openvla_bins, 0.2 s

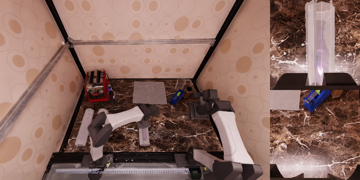R 380 182 729, 0 27 96, 100 -1 1, 50. L 50 274 813, -2 43 90, 100 0 2, 3. Camera 876, 0 -64 -77

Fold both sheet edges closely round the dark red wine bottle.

128 128 128 128 128 128 173 128 128 128 128 128 128 0
